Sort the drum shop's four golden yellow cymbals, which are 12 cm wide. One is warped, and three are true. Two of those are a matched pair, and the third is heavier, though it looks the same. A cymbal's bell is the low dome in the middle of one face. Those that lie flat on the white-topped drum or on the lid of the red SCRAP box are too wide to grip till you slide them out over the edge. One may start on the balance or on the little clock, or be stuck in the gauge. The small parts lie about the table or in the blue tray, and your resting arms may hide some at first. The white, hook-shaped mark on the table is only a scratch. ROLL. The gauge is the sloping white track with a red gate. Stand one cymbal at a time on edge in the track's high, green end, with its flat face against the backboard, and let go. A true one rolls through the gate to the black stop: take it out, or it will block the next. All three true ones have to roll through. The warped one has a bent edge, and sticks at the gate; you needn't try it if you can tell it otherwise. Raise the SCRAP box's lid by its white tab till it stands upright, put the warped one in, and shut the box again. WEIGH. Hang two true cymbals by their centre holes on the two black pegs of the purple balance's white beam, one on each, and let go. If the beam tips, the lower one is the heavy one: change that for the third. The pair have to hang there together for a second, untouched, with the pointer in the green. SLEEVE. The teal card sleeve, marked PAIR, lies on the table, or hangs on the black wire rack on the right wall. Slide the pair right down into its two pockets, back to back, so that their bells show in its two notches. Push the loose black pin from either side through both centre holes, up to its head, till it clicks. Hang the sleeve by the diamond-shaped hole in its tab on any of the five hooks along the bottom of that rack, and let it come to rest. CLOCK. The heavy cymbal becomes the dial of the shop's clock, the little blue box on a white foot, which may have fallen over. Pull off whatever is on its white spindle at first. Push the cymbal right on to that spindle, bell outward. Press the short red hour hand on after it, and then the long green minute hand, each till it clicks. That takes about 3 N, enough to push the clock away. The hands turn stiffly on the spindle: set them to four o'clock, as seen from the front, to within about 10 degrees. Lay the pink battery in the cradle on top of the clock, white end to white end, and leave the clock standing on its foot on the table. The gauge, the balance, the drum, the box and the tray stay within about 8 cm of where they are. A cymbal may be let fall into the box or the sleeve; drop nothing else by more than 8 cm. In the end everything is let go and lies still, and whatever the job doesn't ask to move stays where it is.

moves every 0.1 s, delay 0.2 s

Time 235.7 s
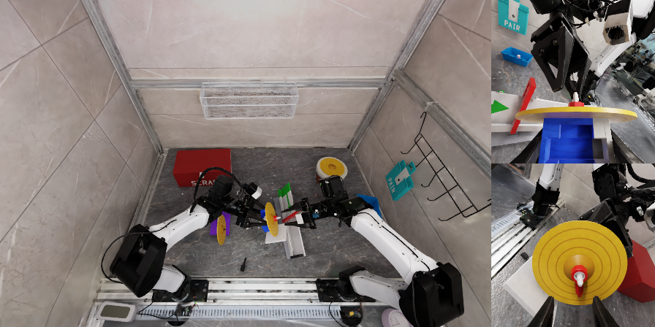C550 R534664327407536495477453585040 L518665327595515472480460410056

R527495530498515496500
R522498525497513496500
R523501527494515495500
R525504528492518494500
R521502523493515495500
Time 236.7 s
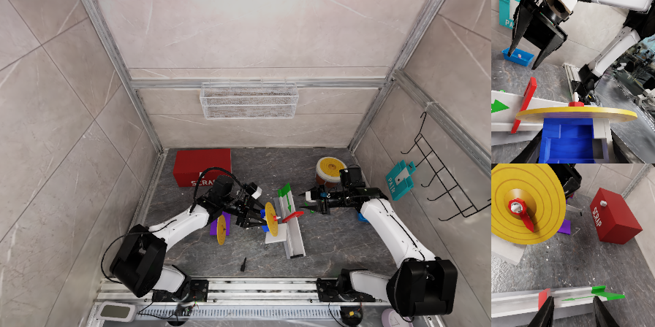C550 R553668346417550524509469595040 L518665327595516473481460410056

R533513526488524492500
R533515524488524492500
R533516523488525492500
R532517520488525492500
R532518518487525492500
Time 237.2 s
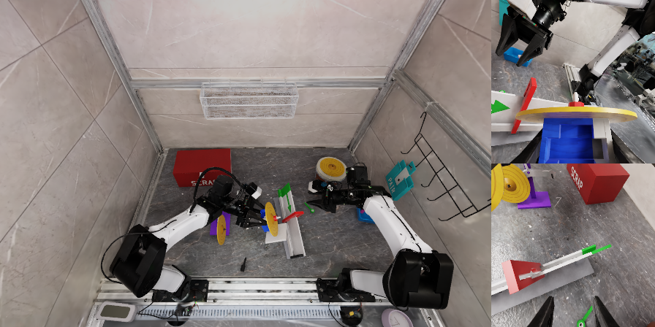C550 R563675353430562534531483594040 L518665327595516473481460410056

R531520516487525491500
R531523514487525491500
R529524511487524491500
R528525509487524491500
R526528506486524490500
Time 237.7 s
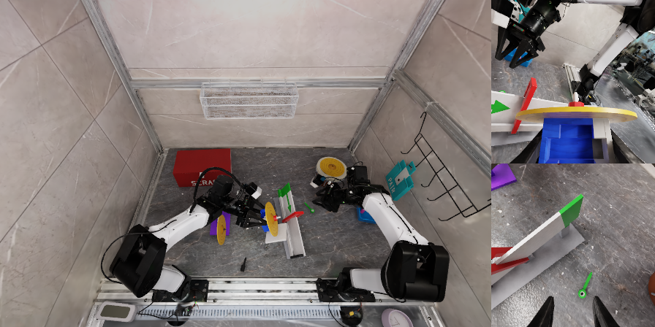C550 R573684358448576538555496583040 L518665327595515473481460410056

R524531504486524489500
R522533501486523488500
R519535500485523488500
R515534500486521487500
R512532500487519487500
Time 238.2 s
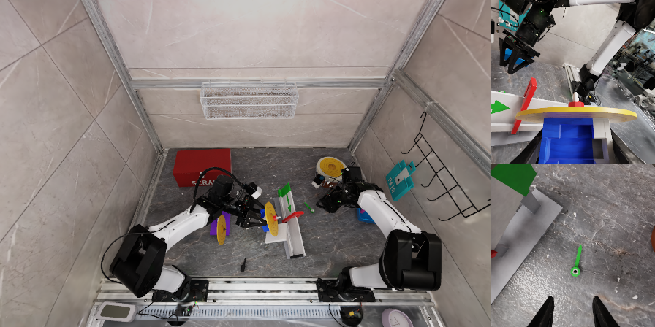C550 R581696359469589533576502565040 L518665327595515473481460410056

R509525500490515489500
R504518502493510491500
R501512505496506493500
R497509507497503495500
R497505509499502496500
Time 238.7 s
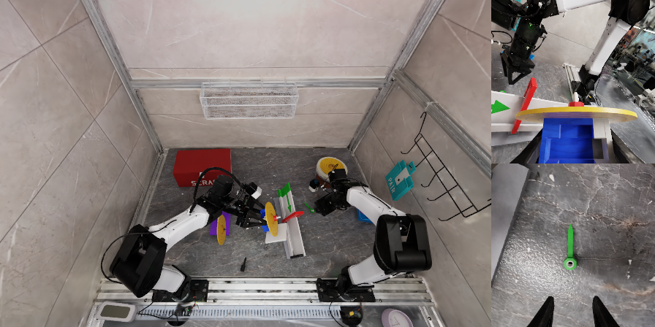C550 R583708357488597519586501550040 L518665327595515473481460410056

R497502510500501497500
R497501510500501497500
R496500511501500498500
R495500511501499499500
R496498509
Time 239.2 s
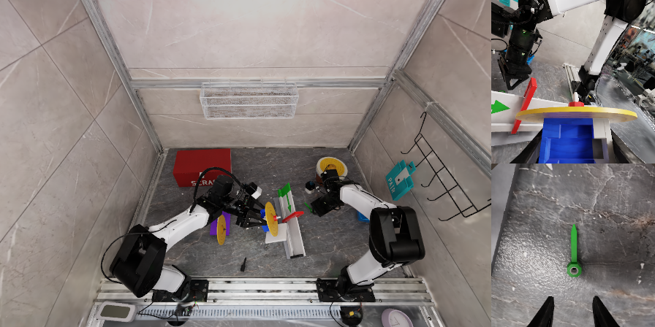C550 R581712358491599515587500550040 L518665327595515473481460410056

R498497509
R499496508
R500496508
R500496508
R500496508
R500496507
R500497505
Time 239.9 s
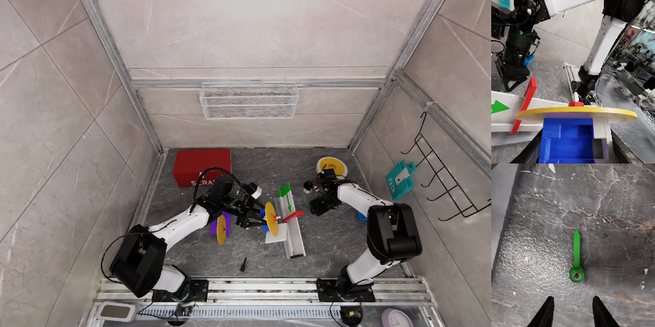C550 R580712359491599515587500550040 L518665327595515473481460410056

R500499502
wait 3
R500501502
R499502505502500500500
R499506506
R499510507
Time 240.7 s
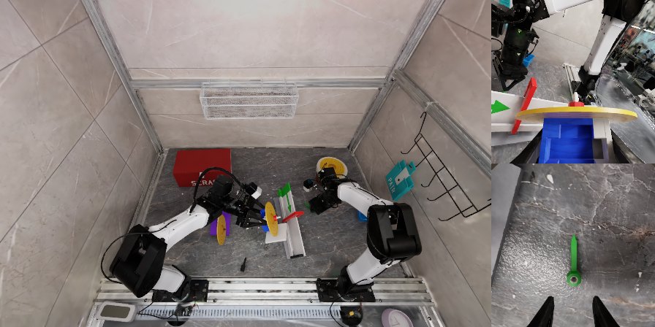C550 R579711360491598516587499550040 L518665327595515473481460410056

R499516504
R499520501
R499520497
R499520494498500500500
R499516493
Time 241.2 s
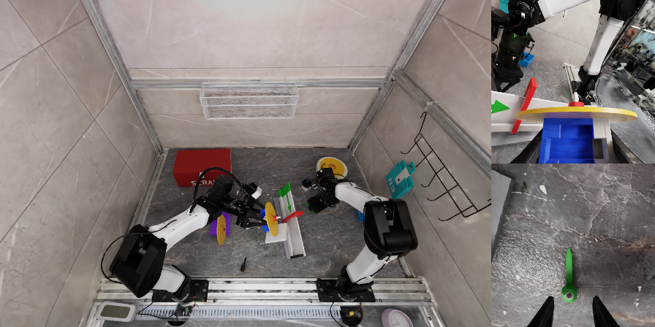C550 R579715363491598519586498550040 L518665327595515473481460410056

R500513493497500500500
R500509492
R501507493
R501506493
R501506493
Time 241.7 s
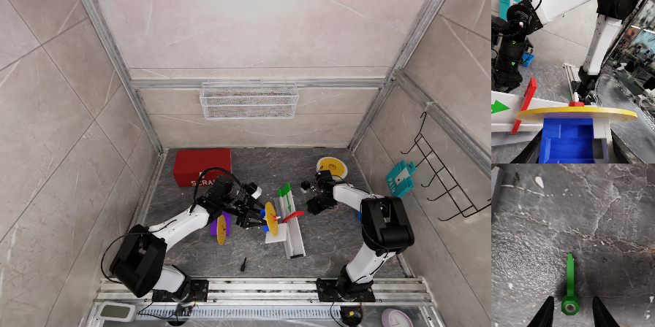C550 R579719363491598518586499551040 L518665327595515473481460410056

R501506493498501500460
R501505493498501500460
R501504495499501500483
R501503495499501500483
R501503495498501500483
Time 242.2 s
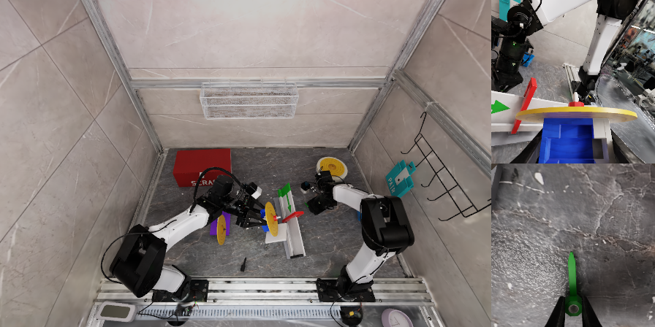C550 R579719363491598518586499551017 L518665327595515473481460410056

R500503495
R501503495
R501503495
R501503495
R501503493497500499490
R501503490496500499490
R501497487495500499490
R501491485494500499490
R501480488495500499490
R500470492497499500490
R499468500501499500490
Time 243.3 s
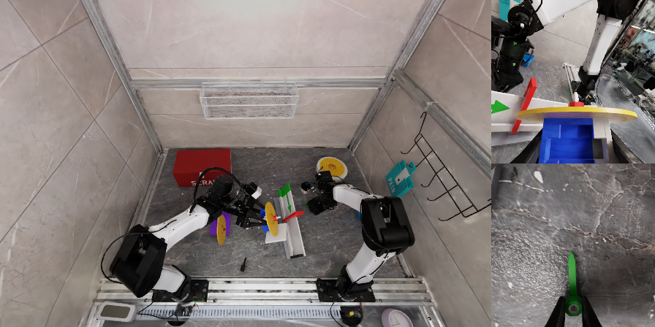C550 R579719361492599515587500550017 L518665327595515473481460410056

R498467510505499501490
R498473513506499501490
R498479511506499500490
R499482509505499500490
R499483509505499500490
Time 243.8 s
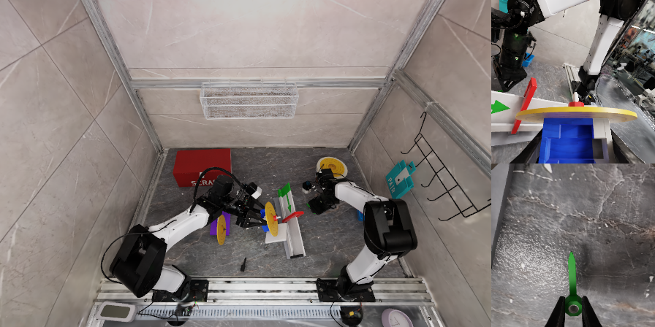C550 R579715359492599512587501550017 L518665327595515473481460410056

R498483510506499501490
R498482511506499501490
R498484510506499501490
R499489508504500500490
R499496503
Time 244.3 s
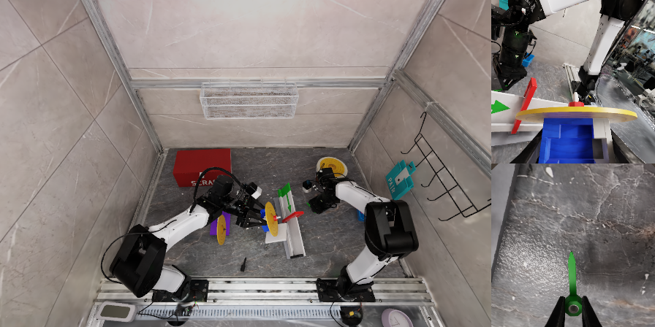C550 R579712360492599514587500550017 L518665327595515473481460410056

hold
hold
hold
hold
hold
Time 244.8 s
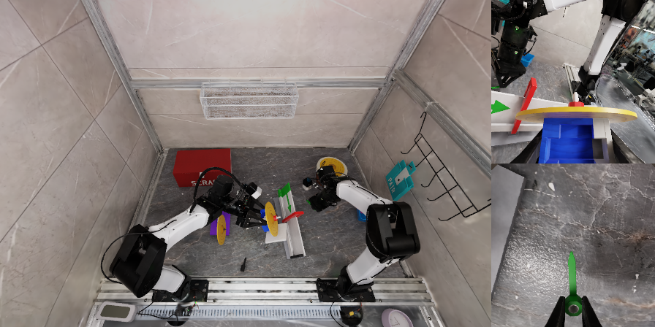C550 R579710361492598516587499550017 L518665327595515473481460410056

R495497500500499505490 L503495506501495499490
R489493499501499509490 L506490512502489498490
R482480499504497516490 L506490508501484496490
R476467500507496522490 L505490503501480493490
R480470500506496518490 L505491500500484494490
R478468498506494519490 L505496497499489495490
R476468496506492520490 L504500495499492496490
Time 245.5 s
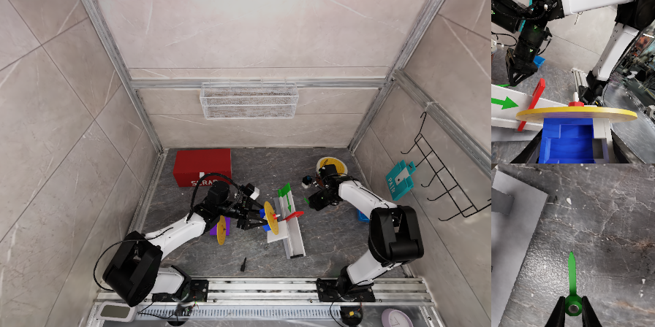C550 R574705361480596520585507552017 L518666327598514485492459409056

R478471495505493518490 L503505494499494497490
R476466493507491519490 L503502496500496498490
R473463491508489520490 L504494503503496497490
R476468491507490518490 L504491506504496497490
R474467488507489519490 L504492504504497498490
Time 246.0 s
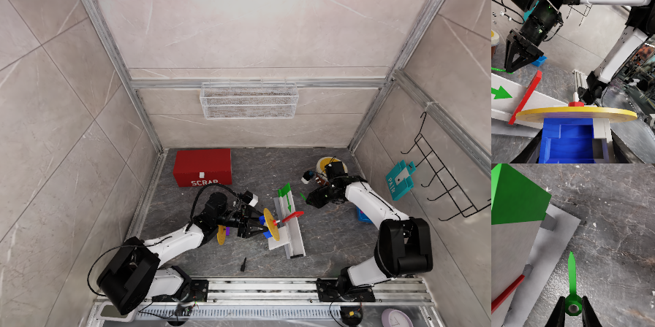C550 R566693360459588525578520559017 L518668323599512491497454411056

R471466485506487520490 L504494503503498498490
R473470485505487518490 L504494503503498498490
R471468482505486519490 L503495503503498498490
R470466479506486519490 L502496503
R471467480506486518490 L501498502
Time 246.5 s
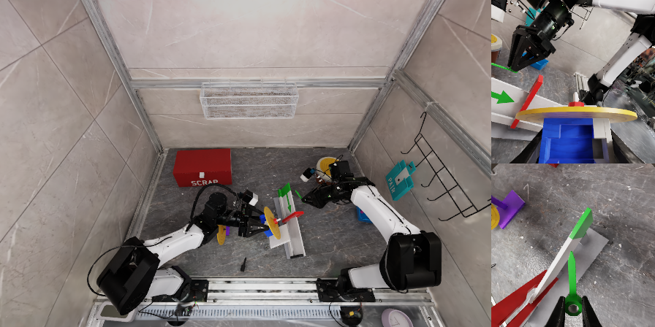C550 R559683356443578525568528568017 L518667324599511492498456410056

R470466477506485518490
R470468474505484519490
R472471475504486517490
R471470472504485518490
R471471468503484519490
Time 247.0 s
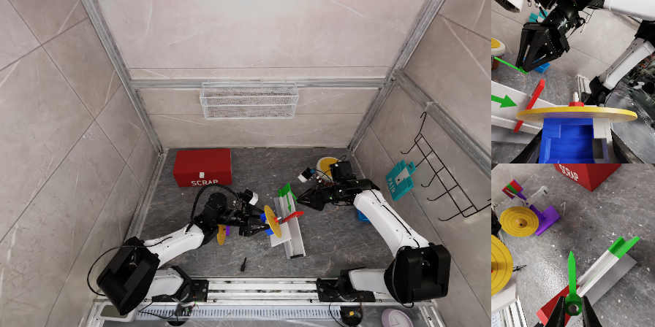C550 R549671348426564520550534580017 L519666324599510494499458409056

R473476470502485517490
R475480468501484517490
R478484470500484515490
R480486472500485514490
R483487475500487513490
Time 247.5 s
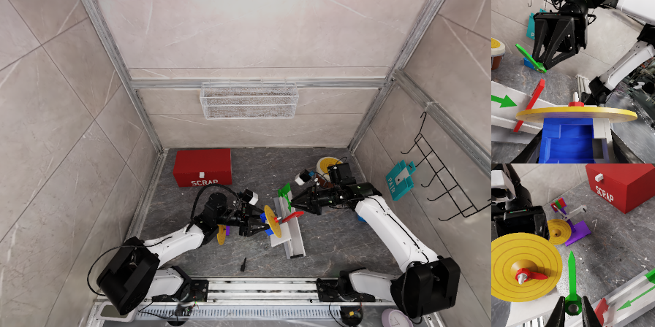C550 R540662339414550509531537588017 L519666324599510494499458409056

R488491480500490510490
R490494482499491509490
R491496484499491509490
R492498484498491508490
R492499485498491508490
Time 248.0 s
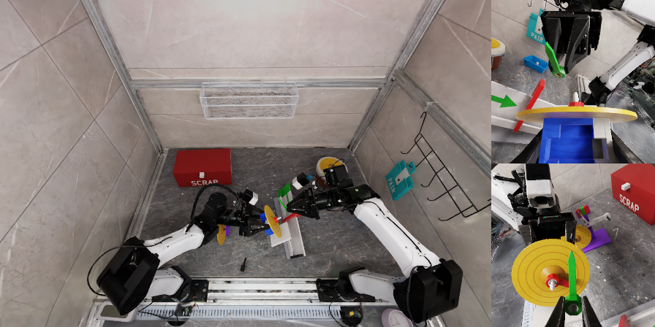C550 R535659333410543500518539590017 L519666324599510494499458409056

R493499485498491507490
R493501486497492507490
R494504490496493506490
R494506493495494505490
R496506495495495504490
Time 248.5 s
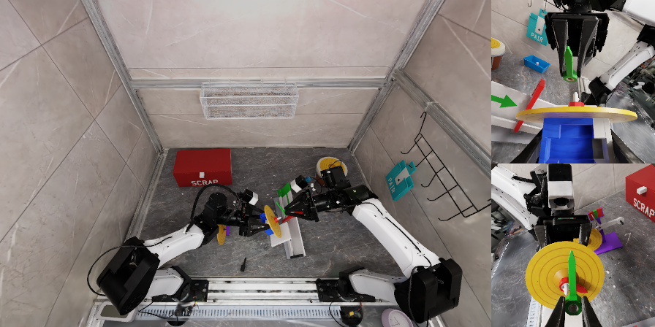C550 R534658330408540494511539591017 L519666324599510494499458409056

R497505495496496504490
R498502495497497504490
R498501495498497504490
R498501495497497504490
R498501495497497504490
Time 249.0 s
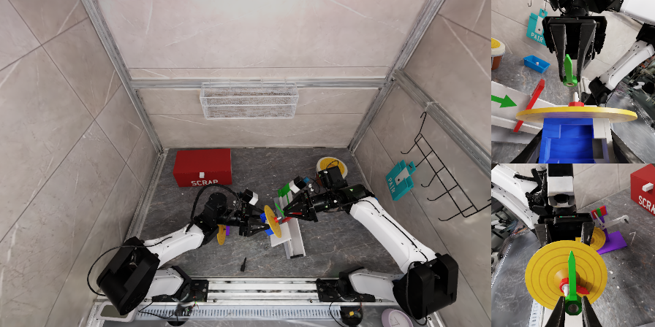C550 R533659329408539491509541591017 L519666324599510494499458409056

R498502496498498503490
R499502497498498502490
hold
hold
hold
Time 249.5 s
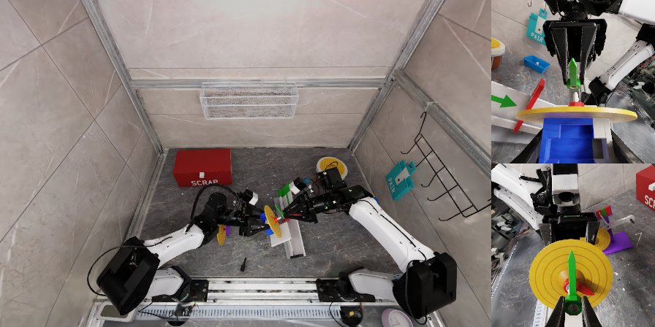C550 R532659328407536488506544590017 L519666324599510494499458409056

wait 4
R501500499
R501499498
R501499498
R501499498
R501499498
R501498498
R501499498
R501498498
hold
hold
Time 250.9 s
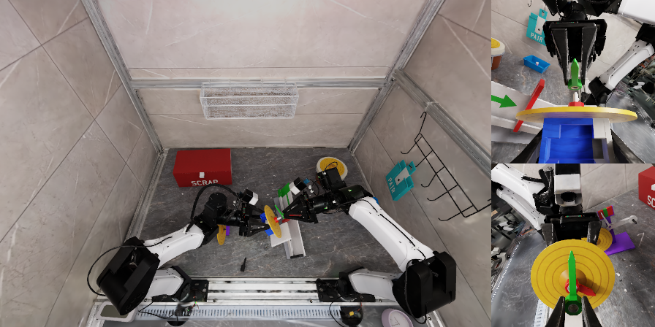C550 R532659327407535487505544590017 L519666324599510494498458409056

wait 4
R500502500
R500502501501500499490
R500503501
R499503501
R499503501
R498504501
R497504501502500498490
R497503501
R497502502502501497490
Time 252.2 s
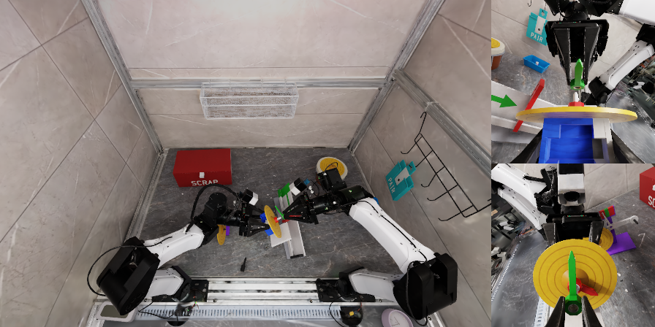C550 R532659327407536487504544590017 L519666324599510494499458409056

R497502503
R498502503
R498502503
R499502503
R499502503
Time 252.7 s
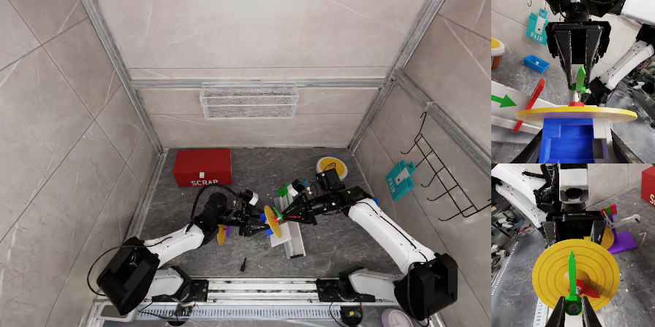C550 R531660326408537487504543590017 L519666324599510494499458409056

R499501504
R498502504501501498490
R497503503
R496503502501500498490
R495503502501500497490
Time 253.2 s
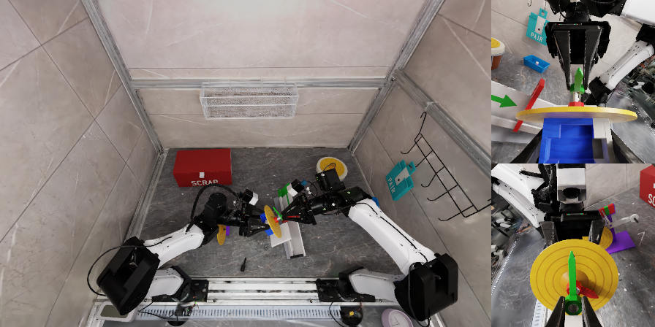C550 R531660326409538487505542591017 L519666324599510494499458409056

R495503501
R495503500500499498490
R497501501
R498501501
R498501502
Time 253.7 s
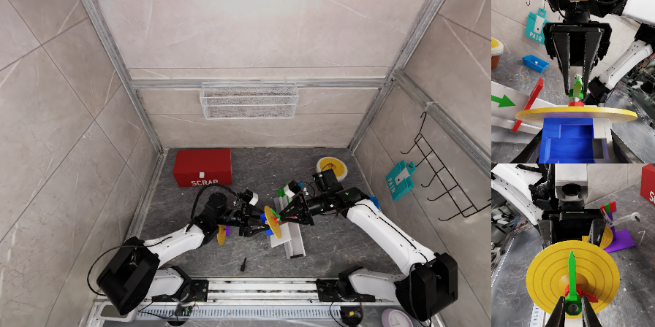C550 R529661326410541487505541591017 L519666324599510493498458409056

R498501502
R499500502
R499501502
R499500502
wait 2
R499498501
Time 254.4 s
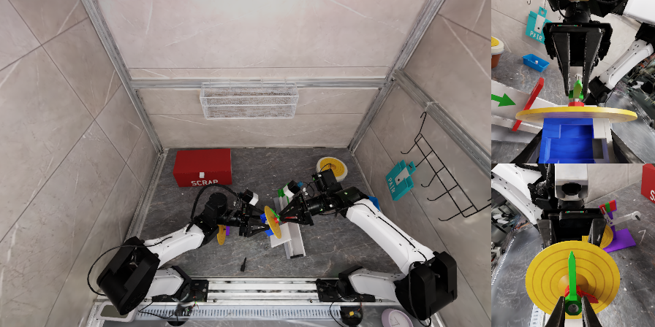C550 R529662326410541487505541591017 L519667324599510493498457410056

R499498500 L500498500
R499498500
R500498500
R500498500
R500498500
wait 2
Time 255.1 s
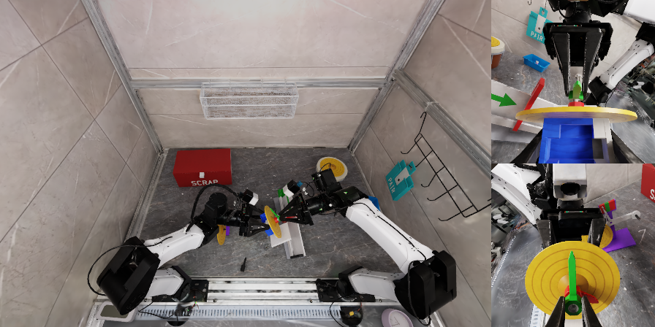C550 R529662326410541487506542591017 L519667324599510494499457410056

hold
R497496502501501503490
R496494504501502505490
R494496504501502506490
R494499503501503508490 L500501498
R493503500501502507490 L500502497
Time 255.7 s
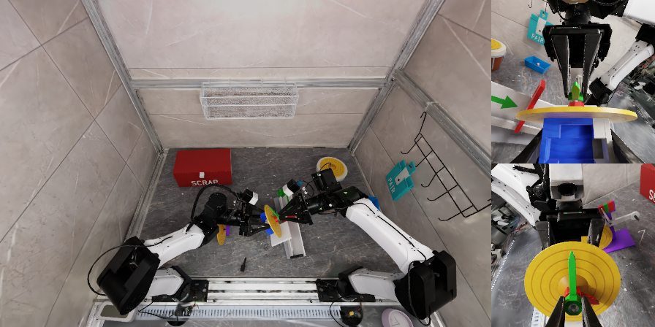C550 R528661327409540488507543590017 L519666325599509495499459409056

R493504499501501506490 L500502497
R490505498501500504490 L500500497
R487505497501499504490 L501499497
R486506494502498503490 L502498496
R485506493502497503490 L503496497
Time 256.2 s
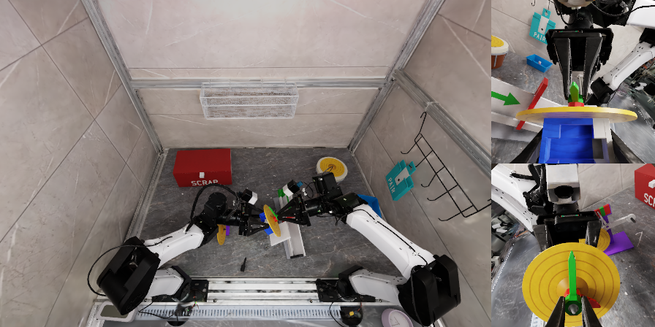C550 R527663327408537491509545589017 L518668325599511495500456410056

R486504492503496503490 L504494497
R487503492503495503490 L505492498503501499490
R488501492504494503490 L506490499504501498490
R489500491504494504490 L507489499504501498490
R492500491504493504490 L507488499505501497490
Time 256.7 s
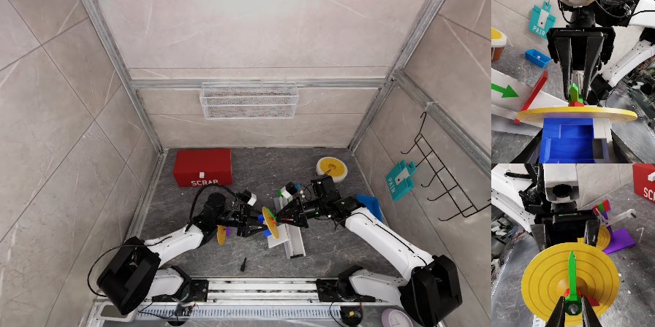C550 R526665327408538492512547588017 L517669325599512494500454411056

R495499490503493504490 L507488499505500497490
R499497491503493504490 L507488499505500497490
R503494492503493504490 L507488499505500497490
R504492496503494504490 L507488500505500497490
R505489501503496504490 L506488501505500497490
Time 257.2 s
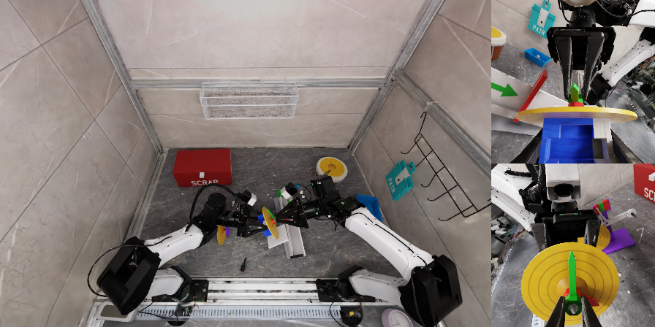C550 R527665326408538491511546588017 L517670324599512493500453412056

R503491502503498504490 L504489502504499498490
R502493501503498503490 L503491502503500499490
R501496499502498503490 L502494501
R501496499502498502490 L501495500
R500498499502498502490 L501496499
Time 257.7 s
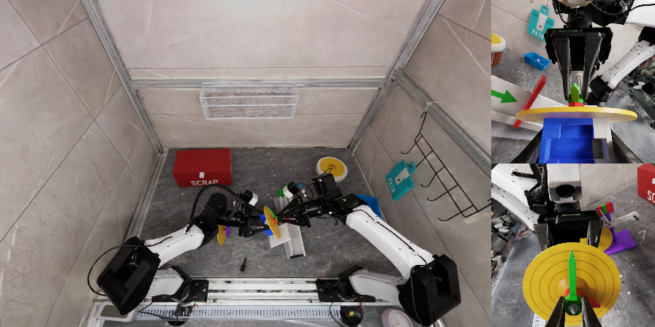C550 R528663327408537490508545589017 L518668325599511494500456410056

R500498499 L501496499
L501497499
L500497499
L500498499
L500498499
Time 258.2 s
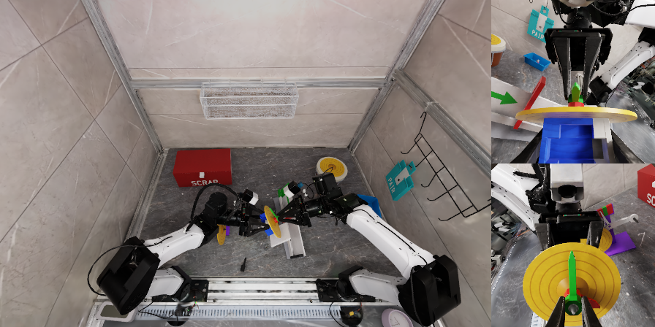C550 R528663327407536490507544590017 L519667325599511494499456410056

R500500499 L500498499
R500501499500500500490 L500498499
R500500499 L500498499
L500498499
L500498499
L500498499
R499500499500500500523 L500498499
R499500499500500500523 L500498499
R500500500500500500520 L500498499
L498501501
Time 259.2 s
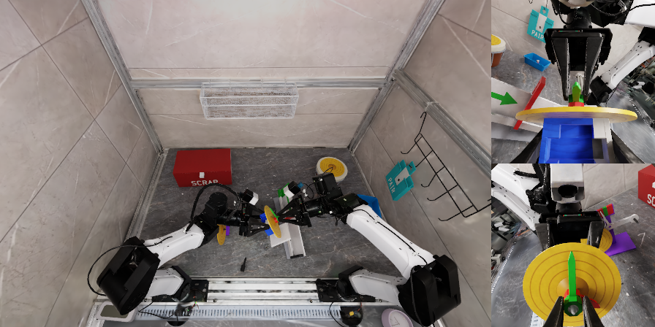C550 R528663326407536489506543590029 L519667324599511494499457410056

L497503501
L497504501
R502501499499500499500 L498504500
R502502497 L498504500
R507501494499498499500 L498504500
R511500492498497499500 L498504500
R517497493499497499500 L498504500
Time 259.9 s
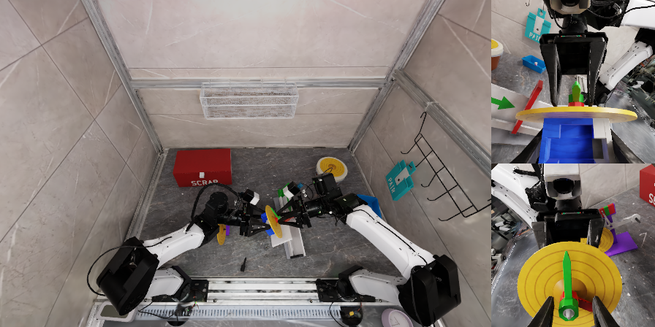C550 R528663326408536489506544590040 L519666324599510493498458409056

R520495496 L499504500
R520495496 L499504499
R518497495498498500500 L499503499
R515498493497498500500 L500502499
R512498495497498500500
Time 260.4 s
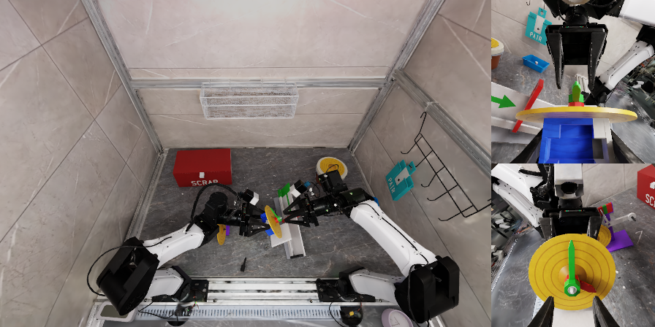C550 R534660326408537489506542591040 L519666324599510493498458409056

R509497497498499500500
R508497500
R508497500498500501500
R506498500
R504499500497500501500
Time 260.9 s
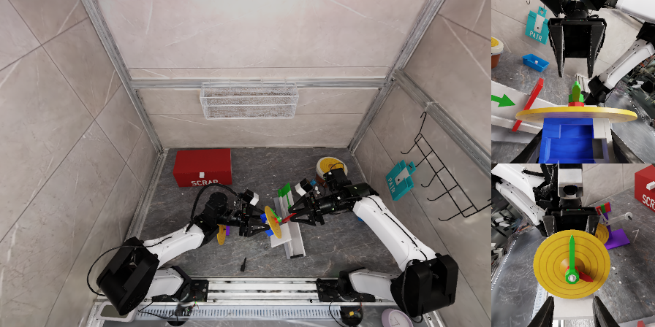C550 R538659327408538489506541591040 L519666324599510493498457410056

R503499500
R502499500
R502500499
R502500498
R501500498
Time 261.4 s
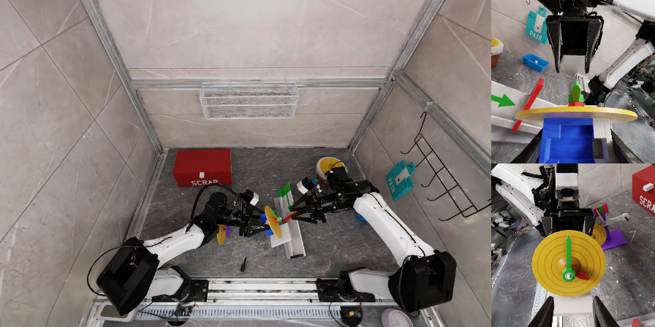C550 R539659328408537490506541591040 L519666324599510493498457410056

R501500498497501501500
R501500498
hold
R501500498
R500501498
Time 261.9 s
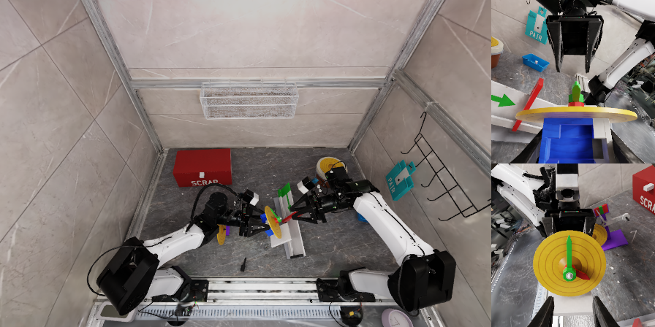C550 R539658328408537489506541591040 L519667324599510493498457410056

R500501498
R500501498
R500501498
hold
hold
